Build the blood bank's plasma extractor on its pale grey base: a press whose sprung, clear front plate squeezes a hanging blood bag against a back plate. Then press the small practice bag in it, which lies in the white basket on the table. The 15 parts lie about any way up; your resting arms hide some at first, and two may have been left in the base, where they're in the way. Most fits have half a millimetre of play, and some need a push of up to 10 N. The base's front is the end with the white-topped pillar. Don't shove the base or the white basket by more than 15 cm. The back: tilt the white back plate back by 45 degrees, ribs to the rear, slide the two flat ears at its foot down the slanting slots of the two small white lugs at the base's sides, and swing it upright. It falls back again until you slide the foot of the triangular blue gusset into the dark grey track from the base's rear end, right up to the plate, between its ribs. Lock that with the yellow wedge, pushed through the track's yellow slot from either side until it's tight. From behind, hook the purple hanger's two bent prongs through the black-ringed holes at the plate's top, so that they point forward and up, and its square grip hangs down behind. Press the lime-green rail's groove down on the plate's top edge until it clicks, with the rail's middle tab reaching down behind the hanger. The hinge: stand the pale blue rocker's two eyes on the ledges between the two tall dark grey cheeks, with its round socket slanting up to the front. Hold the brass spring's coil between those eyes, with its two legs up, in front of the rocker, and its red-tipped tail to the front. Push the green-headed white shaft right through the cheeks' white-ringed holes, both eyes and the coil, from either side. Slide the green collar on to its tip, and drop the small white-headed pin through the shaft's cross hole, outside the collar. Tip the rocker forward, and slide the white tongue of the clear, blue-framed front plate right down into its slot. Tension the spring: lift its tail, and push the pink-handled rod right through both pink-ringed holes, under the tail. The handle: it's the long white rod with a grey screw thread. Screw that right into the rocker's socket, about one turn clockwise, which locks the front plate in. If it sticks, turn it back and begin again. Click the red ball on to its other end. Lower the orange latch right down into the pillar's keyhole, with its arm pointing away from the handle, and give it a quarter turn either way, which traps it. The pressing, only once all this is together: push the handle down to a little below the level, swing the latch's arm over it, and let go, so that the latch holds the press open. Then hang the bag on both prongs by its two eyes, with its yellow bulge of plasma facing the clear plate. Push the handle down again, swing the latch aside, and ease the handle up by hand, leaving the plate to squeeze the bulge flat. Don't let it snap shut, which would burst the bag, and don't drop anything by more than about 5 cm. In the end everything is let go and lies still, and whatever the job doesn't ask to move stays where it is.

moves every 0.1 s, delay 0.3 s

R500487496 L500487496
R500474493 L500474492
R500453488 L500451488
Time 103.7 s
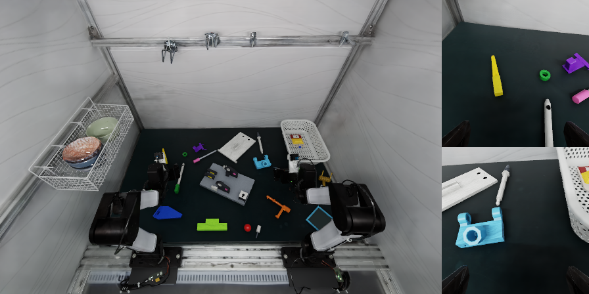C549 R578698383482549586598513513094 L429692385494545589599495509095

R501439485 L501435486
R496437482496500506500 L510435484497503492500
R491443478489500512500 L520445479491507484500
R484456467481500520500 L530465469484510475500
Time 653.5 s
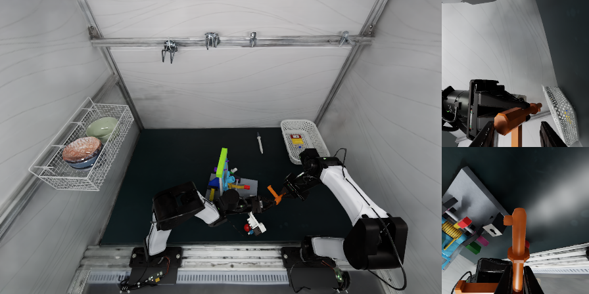C549 R561680336453588501560533427009 L552677327600502508495592538047

L504507506499498502500
L503506506499498502500
L501505505
R499500498 L500505504
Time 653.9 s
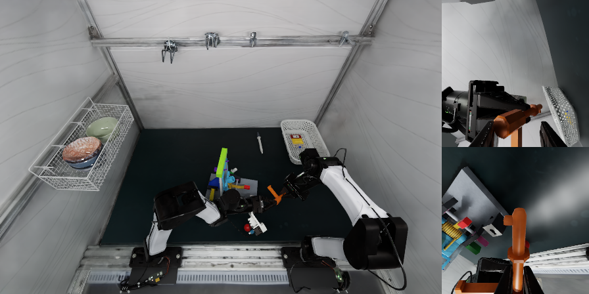C549 R561680336453588501560533427009 L553678327600502508495592538047

R499499498 L500505503
R499499498 L500505502
R498499498 L500505502
R498499498 L499505502
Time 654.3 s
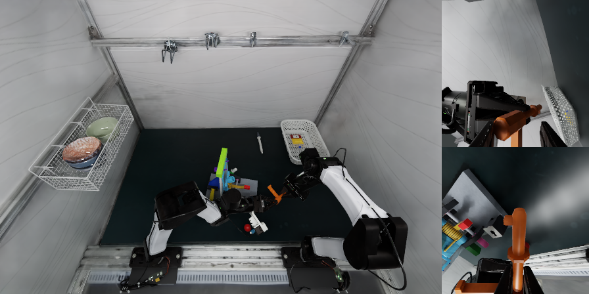C549 R562680336454589502560533428009 L553678328600502509494592538047

R498499498 L500504501
R499499498 L500504500
R499499498 L500504500
R499499498 L499504500
R498499498 L499504500
R498499498 L500504500
R499499498 L500504500
R499499498 L500504500
R499499498 L499504500
R498499499 L499504500
L500504500
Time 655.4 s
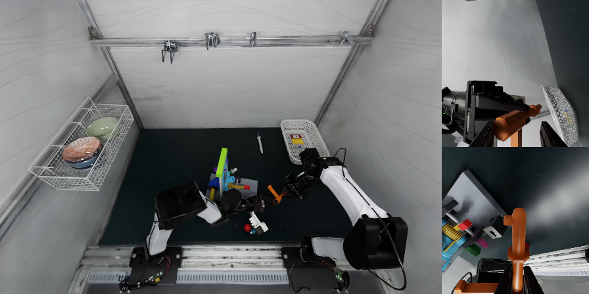C549 R562680336454589502560533427009 L554678328600502509494592538047

L500504500
L499504500
L500504500499500501460
L500503500499500501460
R498499498 L498509502498499503473
R497499498 L497511502498499504478
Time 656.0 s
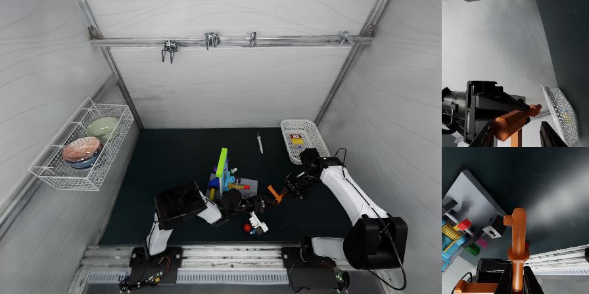C549 R562680336454589502560533427009 L554677327600501509496592539037

R497499498 L497511502498499504478
R497499498 L497511502498499504478
R498499498 L497511502498499504490
R498499498 L497511502498499504490
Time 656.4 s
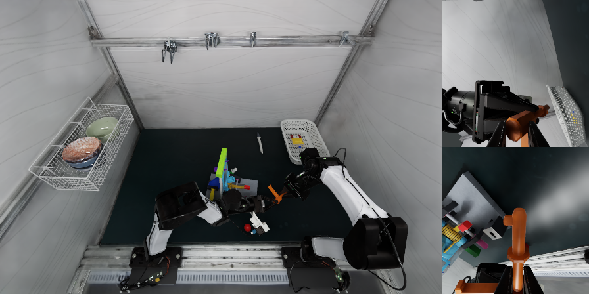C549 R562680336454589502561533427009 L554676327600499508498592540024

R497499498 L497511502498499504490
R498499498 L497511502498499504490
R498499498 L497511502498499504490
R498499498 L497511502498499504490
R498499498 L497511502498499504490
R498499498 L497511502498499504490
R499499499499500501516 L497511502498499504490
R500500500500500500516 L497511502498499504490
R500500500500500500513 L497511502498499504490
R508504509505500494500 L498492500
R512506514507500491500 L500477500504501492490
R514507515508500490500 L500475500504501492490
R519500516508500489500 L501475499504502492490
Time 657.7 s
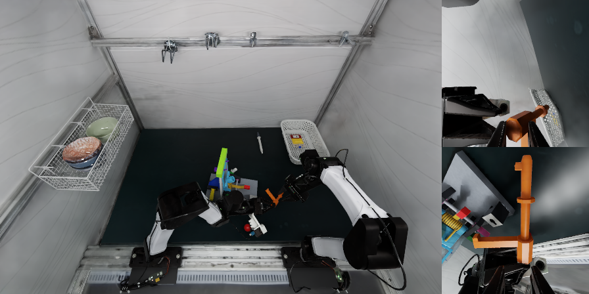C549 R559678333447584497558533425023 L553685328599511511486593534023

R524491516508500489500 L501478498503502493490
R527483514508500489500 L501480498503502494490
R530482509505500490500 L501484498502501495490
R530484504502499490500 L501490499501501497490
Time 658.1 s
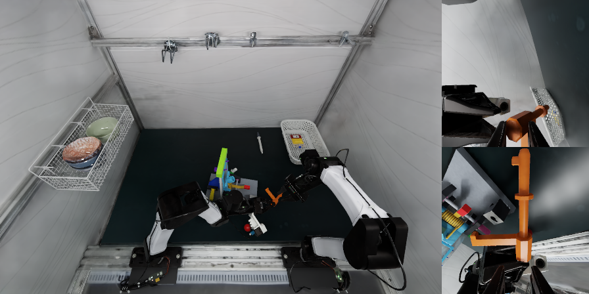C549 R559677333446584497557535426023 L553684328599509511487593535023

R530484502501499490500 L500497500
R524493501500498490500
R519502500500497490500
R516509500500497490500
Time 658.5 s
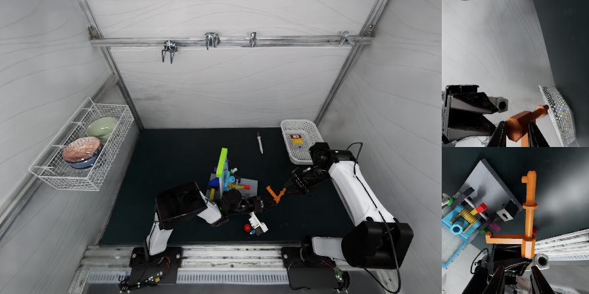C549 R563667336446584503556538426023 L553679328599504510493592538023

R516511503500498490500
R516510505501499490500
R516510506502499490500
R515509506502500490500
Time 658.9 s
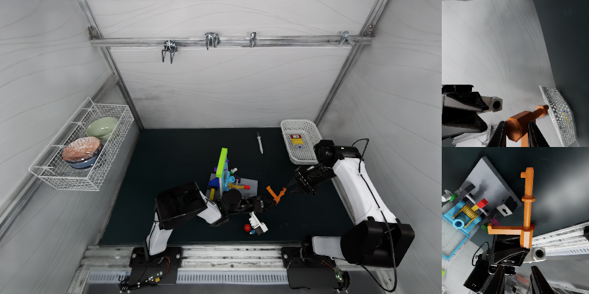C549 R565664335446584501557538427023 L553679328600504509493592538023

R512507505502500492500
R509505505502500494500
R506503503501500496500
R503502502
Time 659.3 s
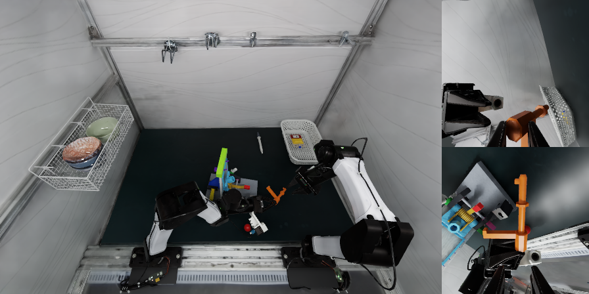C549 R567666335450587501559535427023 L553679328599504509493592537023

hold
hold
hold
hold
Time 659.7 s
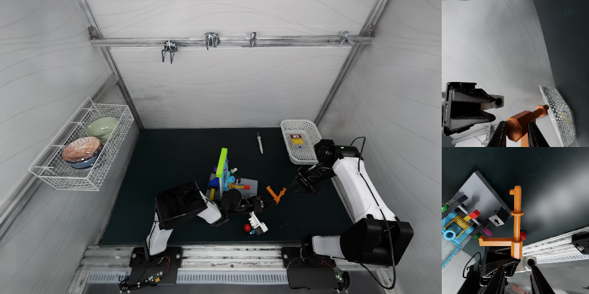C549 R569667336454589502561533428023 L553679328599504509493593537023

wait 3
R494513502499500502500
R490525503499500503500
R488533504498501504500
R488527504499501504500
R487520506501501503500
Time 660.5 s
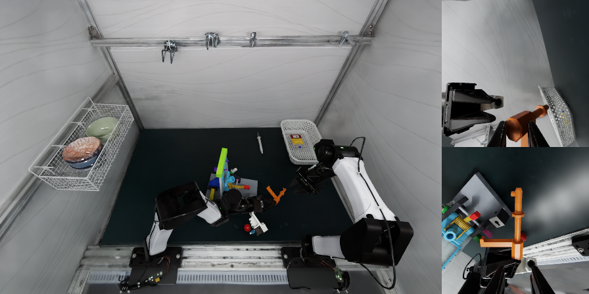C549 R569667336455589502561533428023 L553679328599504509493593537023

R487517505
R487516502
R490513501
R491510501
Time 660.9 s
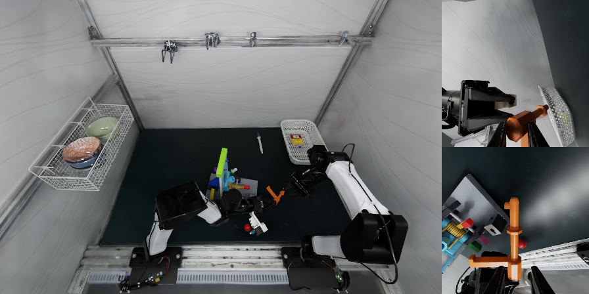C549 R566677337453588500560532427023 L553679328599504509493593537023

R492509500
R491510499
R491510498
R491509498
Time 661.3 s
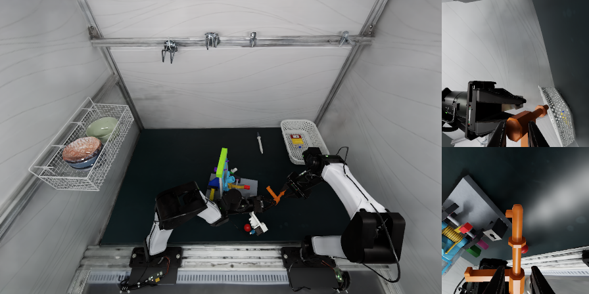C549 R564681338453588501560533427023 L553679328599504509493593537023

R493507498
R494505498
R496503497
R496502497
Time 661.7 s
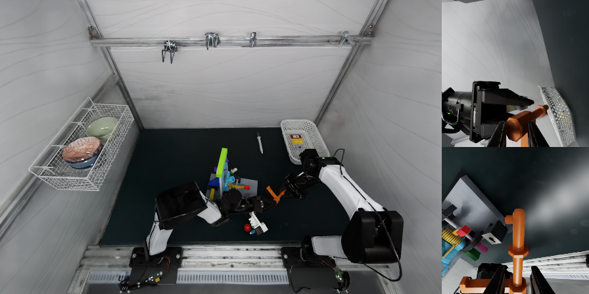C549 R563683338453588501560533427023 L553679328599504509493593537023

R496502496
R496502496
R496501496
R497500498
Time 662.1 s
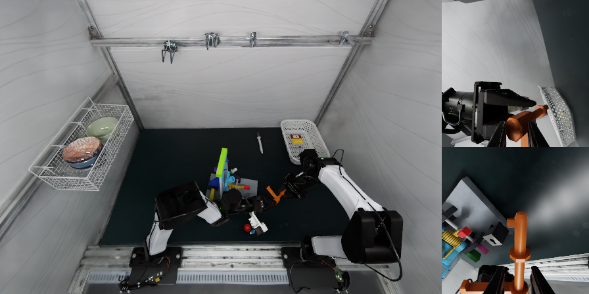C549 R562684338453588502560534427023 L553679328599504509493593537023

hold
hold
hold
hold
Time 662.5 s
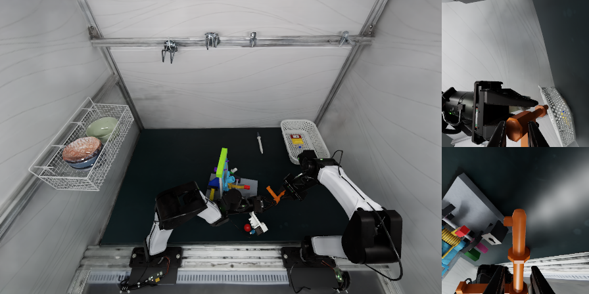C549 R561684337452588501559533427023 L553679328599504509493593537023

hold
hold
hold
R500502500
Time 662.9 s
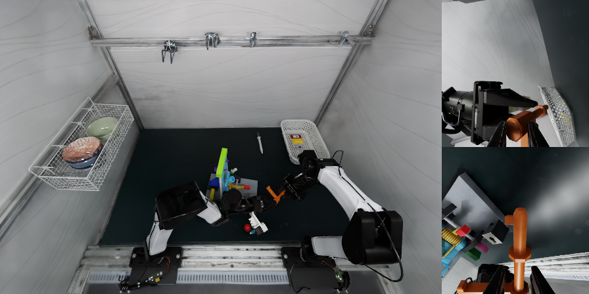C549 R561684337452587501559534427023 L553679328599504509493593537023

R499505499
R499504500
R499502501
R500500502501500500477
R500500501500500500477
R500500501500500500492
R501500501500500500492
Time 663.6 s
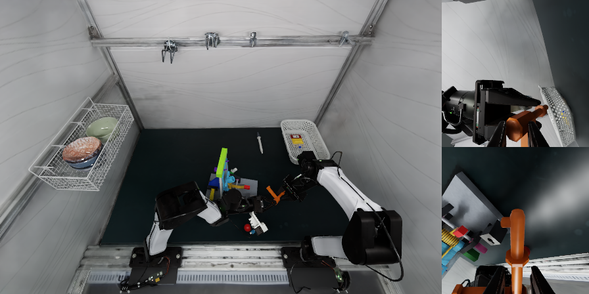C549 R561685337452587501559534427016 L553679328599504509493593537023

R500500501500500500492
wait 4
L500500499500500500522
L500500499500500500522
L500500499500500500519
hold
hold
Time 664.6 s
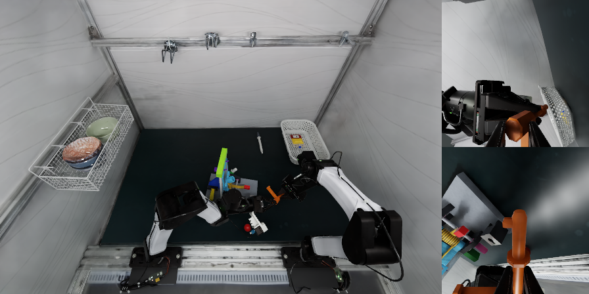C549 R561685337452587501559534427009 L553679328599504509493593537025

hold
L502500500496497506500
L503501501491494511500
L503500503487491516500
L504502503484489518500
L503511503482488521500
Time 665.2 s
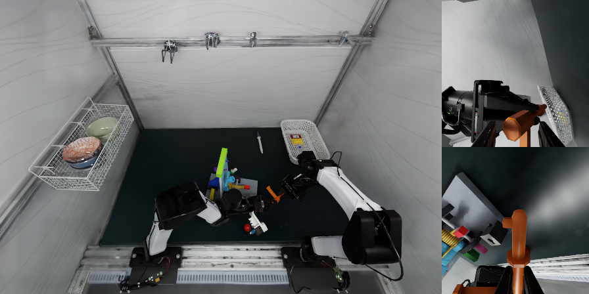C549 R561685337452587501559534427009 L553680329599506511490593536044

L502513504482488522500
L500513504482488522500
L499513503482488523500
L496512501486491517500
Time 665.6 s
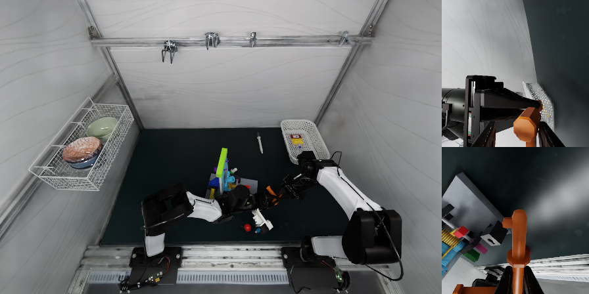C549 R561685337452588501559534427009 L555677330595523519473594523044

L494512498490494512500
L493511497494497507500
L495508496496499505500
L498502496498500502500
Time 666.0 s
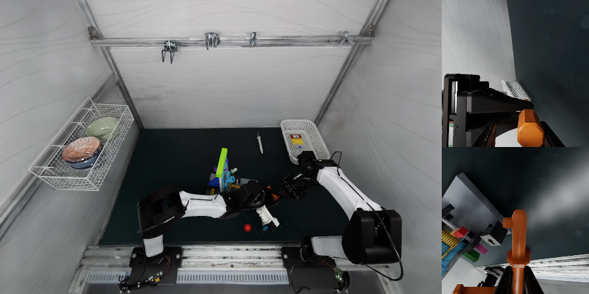C549 R561685337452588501559534427009 L557678332588541524456589507044

L499500497
L500498497
L500497498
L500497499
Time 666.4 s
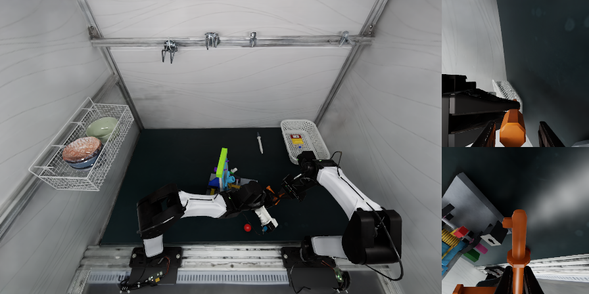C549 R561685337452587501559534427009 L555681332585547525451587503044

L501497500
L501499500
hold
hold
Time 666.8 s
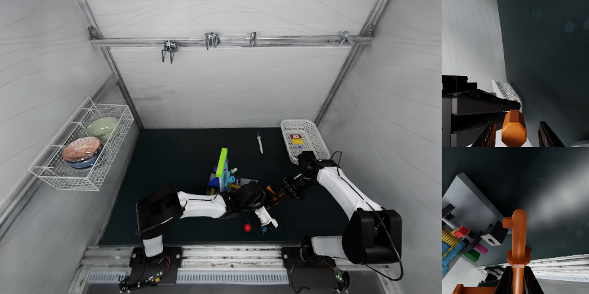C549 R561685337452587501559534427009 L555681331585547524451587503044

L502499498
L503499497
L503499497
hold
L500501501500499501460
L499502502500499501460
L500501502500499501478
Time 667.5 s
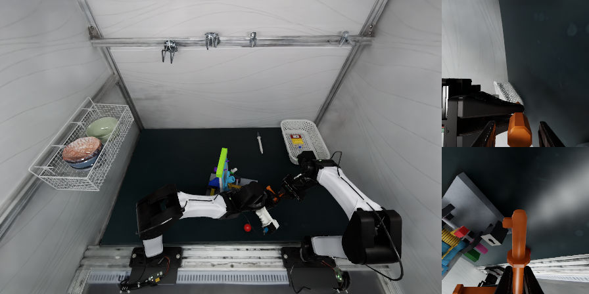C549 R561685337452587501559534427009 L556680330585546524452588503044

L501500501500500500482
L501500501500500500482
L501500501500500500482
hold
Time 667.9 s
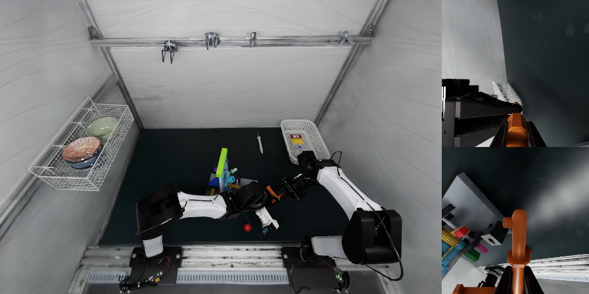C549 R561685337452587501559534427009 L556680330585547524451587503020

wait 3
R500500500500500500516
R500500500500500500516
R500500500500500500513
L499503500
L498505499
L499504499
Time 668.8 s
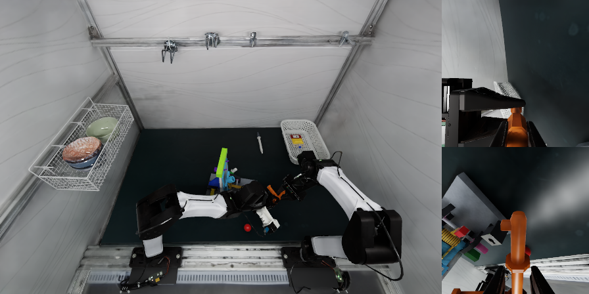C549 R561685337451587501559534427023 L556679330585547524451587503020

R505491500 L499504499
R510483499 L499504499
R514475499 L498504500
R516474497 L498504500
R516474494 L498505499
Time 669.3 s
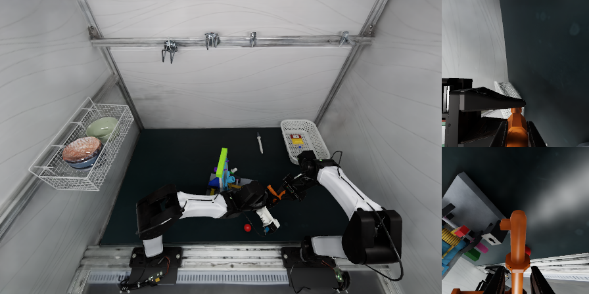C549 R561684338451587501559534427023 L556679330585547524451587503020

R515475492498498500500 L499505498
R510484491497497500500 L499504499
R505493491497497500500 L499503500
R502500491497497500500 L499503500
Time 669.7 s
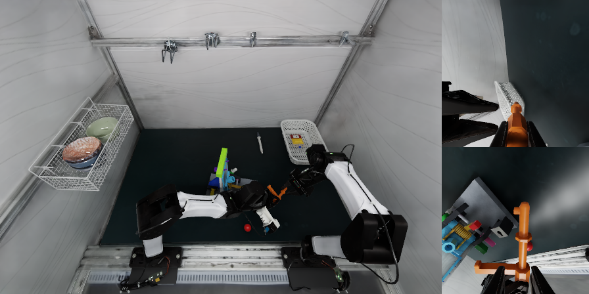C549 R566675339452587504558536427023 L556679330585546524452587503020

R502501494 L500502499
R502501496
R502501497
R501501498
